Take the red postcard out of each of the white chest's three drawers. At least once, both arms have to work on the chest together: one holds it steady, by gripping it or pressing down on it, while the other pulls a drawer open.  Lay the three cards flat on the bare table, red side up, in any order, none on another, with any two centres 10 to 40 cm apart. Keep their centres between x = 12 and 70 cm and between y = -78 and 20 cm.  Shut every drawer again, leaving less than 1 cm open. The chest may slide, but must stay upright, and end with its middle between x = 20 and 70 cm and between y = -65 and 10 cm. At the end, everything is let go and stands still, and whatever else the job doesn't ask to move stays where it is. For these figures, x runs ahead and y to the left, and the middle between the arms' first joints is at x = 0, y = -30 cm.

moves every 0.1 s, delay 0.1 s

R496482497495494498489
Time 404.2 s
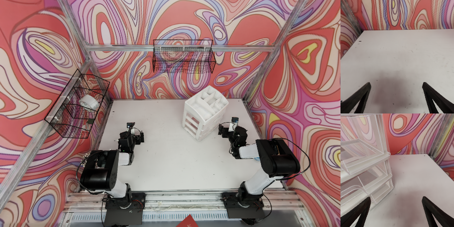C551 R596697389505533594600501495093 L444704376496543590600501504093

R493464494491488497489
R489444494489483495484
R488438493487481494489
R484456488480480494484
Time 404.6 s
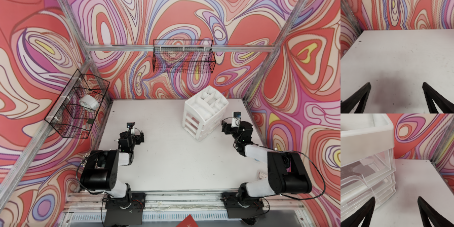C551 R594682389497535594600498504075 L444704376496543590600501504093

R481474482474479493489
R478479481472479493484
R475474480473478493489
R469469483475478494487
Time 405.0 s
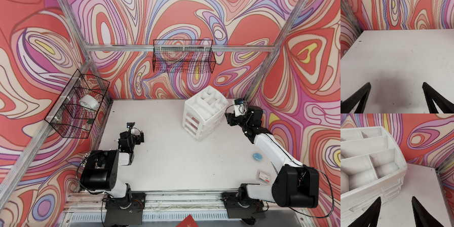C551 R589664388483549586597493523054 L444704376496543590600501504093

R464472485475478494492
R457481488474478494488
R455486489474478494491
R458496495477482494493
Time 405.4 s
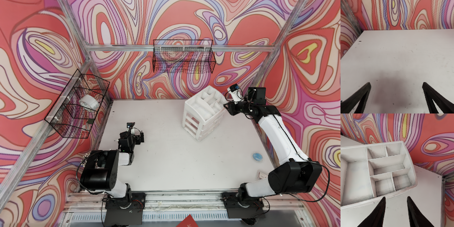C551 R578648390471563572590492544038 L444704376496543590600501504093

R463504497480486495500
R470510497483490496500
R477512498487493497500
R483509500490495498500
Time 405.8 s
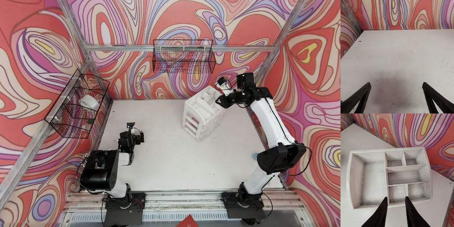C551 R566646393464574557582496557033 L444704376496543590600501504093

R486507501493496498500
R488505503495496498500
R489504502496496498500
R491504502496497499500
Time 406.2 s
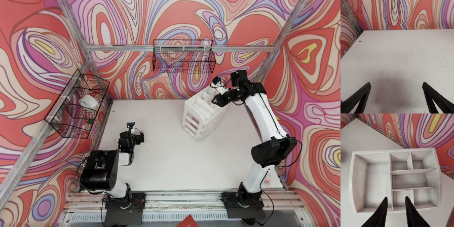C551 R562648395463578551580498560033 L444704376496543590600501504093

R491503502497497499500
R491504502497497499500
R490504503497497499500
R492503501497498499500
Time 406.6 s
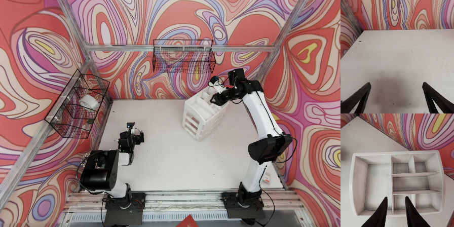C551 R560648396463579549579499562033 L444704376496543590600501504093

R494503499498498499500
R496503497
R497502498
R498502498
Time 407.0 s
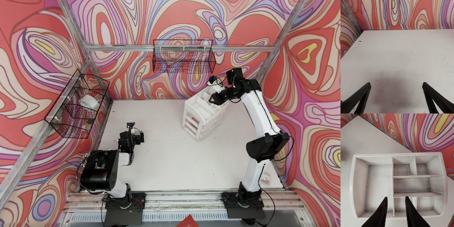C551 R558649397463580548578499563033 L444704376496543590600501504093

R497502498
R498501499
hold
hold
hold
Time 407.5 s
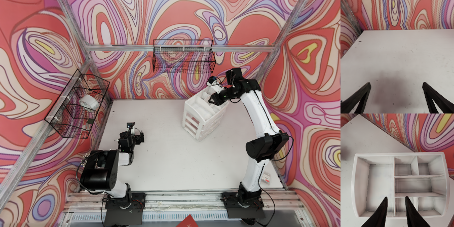C551 R558649396463580547577499564033 L444704376496543590600501504093

hold
hold
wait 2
R496508503498500499493
R491516505496499497493
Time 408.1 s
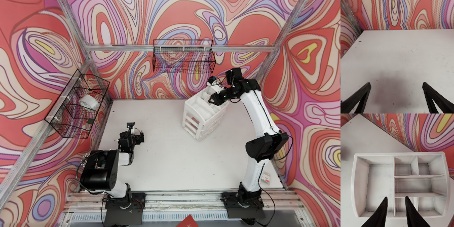C551 R558649396463580546577499564032 L444704376496543590600501504093

R488522507495499496493
R488523506494499496500
R493517503496500497500
R496511503498501498500
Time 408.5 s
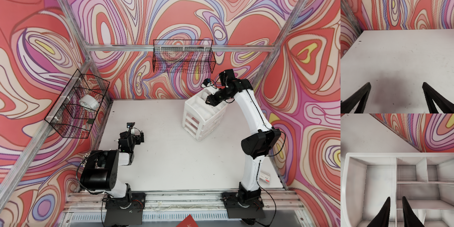C551 R554656399465584542576499565023 L444704376496543590600501504093

R498508502
R497509503498501499500
R497510503
R497511504498501499493
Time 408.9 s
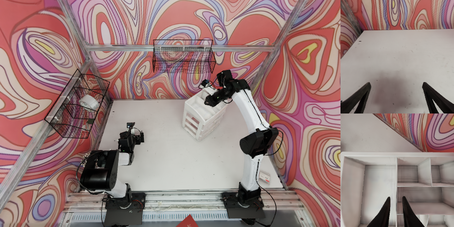C551 R553658399466585541575499566023 L444704376496543590600501504093

R497509503498501499493
R497508503
R497508504
R497506503
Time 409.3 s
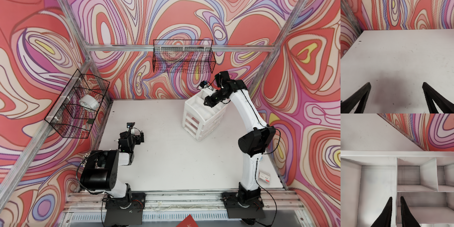C551 R552661400467586539575499566017 L444704376496543590600501504093

R498505503500501500483
R498505502499501500483
R498505502
R498505501
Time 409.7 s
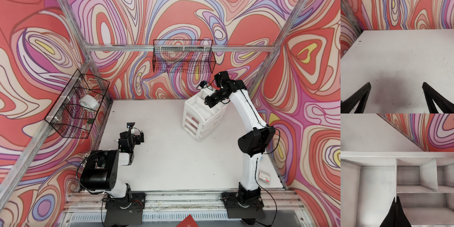C551 R552661400468586539576498566002 L444704376496543590600501504093

R498505501
R498505501
R498505501
R498505501
R499505501
R499505501
R499505501
R499505501
R499505501
R499505501
R498500499
R498496496499501500499
R492494494500503500499
R487491491501503500499
R479491485501504500499
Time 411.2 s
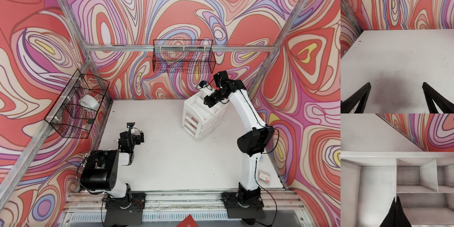C551 R551661401468586540577498564002 L444704376496543590600501504093

R473491478501504501499
R468491471501504501499
R500500500500500500499
R500500500
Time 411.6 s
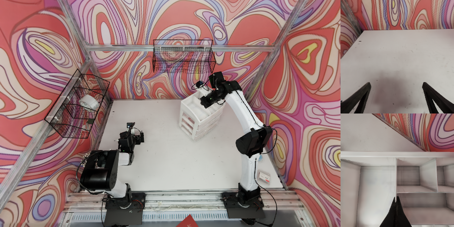C551 R545661399470586542579498561002 L444704376496543590600501504093

R505500506
R508500503
R508499500
R508499500
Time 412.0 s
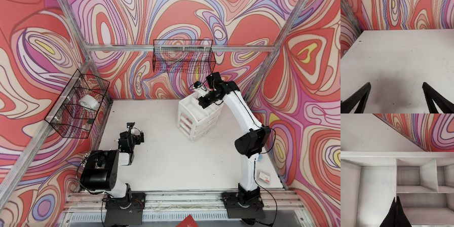C551 R543661399469586541578499562002 L444704376496543590600501504093

R508496500
R508492500
R508488500
R507484499
R508481497
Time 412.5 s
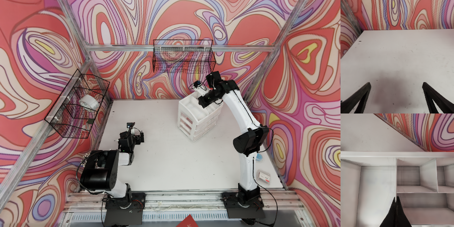C551 R543661400469586540578499563002 L444704376496543590600501504093

R508477496
R509476495
R509475494503501501499
R509476493503501502499
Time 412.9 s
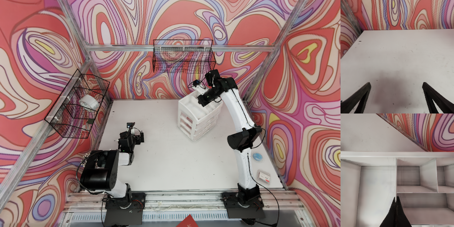C551 R543660401470588538577499564002 L444704376496543590600501504093

R509476493504501502499
R508476494504501502499
R507476495505502502499
R507476495505502502499
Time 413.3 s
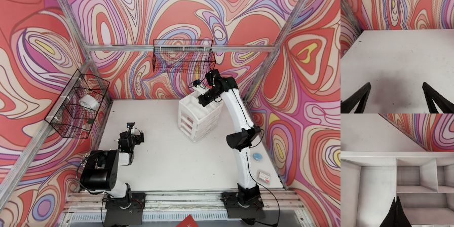C551 R543660401471588537577499564002 L444704376496543590600501504093

R507476495505502502499
R507477496505502502499
R507477496504502502499
R505478496505501502499
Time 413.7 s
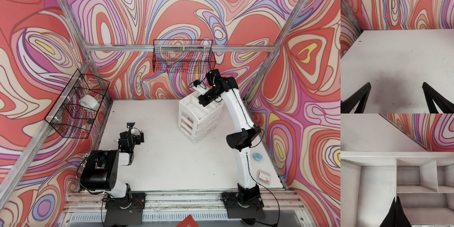C551 R544660400471588537577499563002 L444704376496543590600501504093

R502479497505500502499
R497481501507499502499
R495482504508499503499
R495484506507499503499
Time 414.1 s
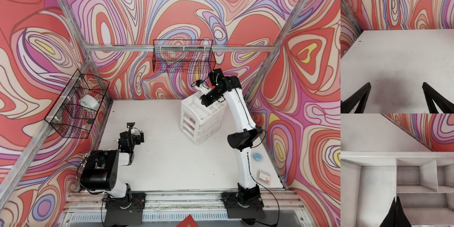C551 R547658398472589536579500561002 L444704376496543590600501504093

R495489507506499502499
R494497508504499502499
R495504507
R495508506
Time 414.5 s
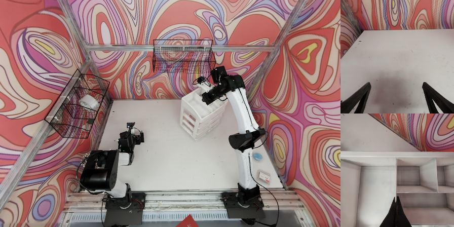C551 R547653399470586542579498561002 L444704376496543590600501504093

R497507503
R498501500
R498501500
R498501500
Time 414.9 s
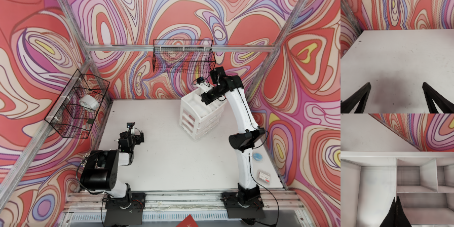C551 R546654400470586541579498561002 L444704376496543590600501504093

R498501500
hold
R499502500
R500502499
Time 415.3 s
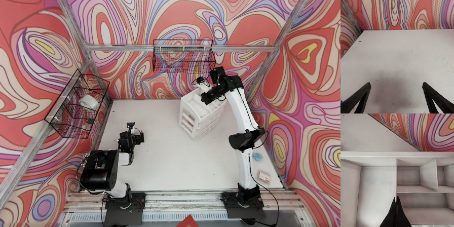C551 R546654400469586541579498562002 L444704376496543590600501504093

R500502499
hold
R501496498
R501494498
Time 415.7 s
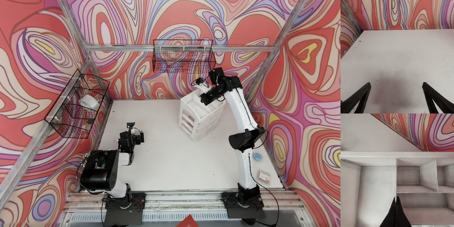C551 R546656400470587540579499562002 L444704376496543590600501504093

R501495498
R498493499502501500499
R496492500503501501499
R490494497503502501499
R487495493503503500499
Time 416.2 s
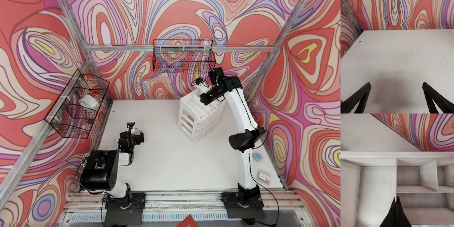C551 R545655400469586540578499562002 L444704376496543590600501504093

R482496488502505500499
R479497485502505500499
R474499483502506500499
R472501481501507500499
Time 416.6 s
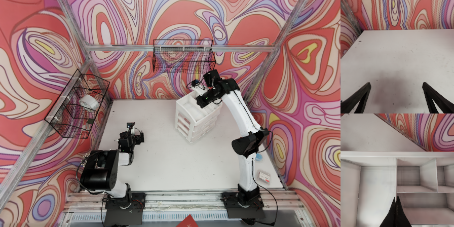C551 R538654393469586541578499562002 L444704376496543590600501504093

R471502480501507500499
R472502481501508500499
R482502489502507499499
R483502489502508499499
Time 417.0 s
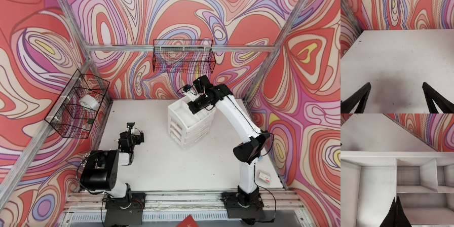C551 R526655383468586539578500562002 L444704376496543590600501504093

R483502488502508498499
R489502493502508497499
R483502488502507498499
R479503485501507498499
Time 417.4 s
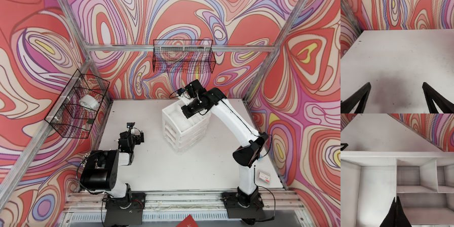C551 R518655377469586540579500561002 L444704376496543590600501504093

R486503490502507498499
R483503488502506498499
R482504488502507498499
R490504495503507497499
